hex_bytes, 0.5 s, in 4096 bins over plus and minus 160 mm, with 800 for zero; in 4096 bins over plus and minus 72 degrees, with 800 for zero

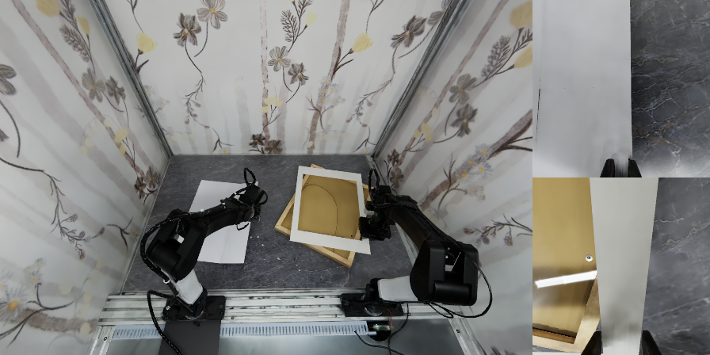R 400 796 363, 1 100 0, 98 -1 -19, 24. L -59 817 480, 6 88 48, 99 0 -12, 8. Camera 880, 1 77 64, 100 -1 0

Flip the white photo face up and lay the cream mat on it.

800800800800800800C968028077E9800800800FFF
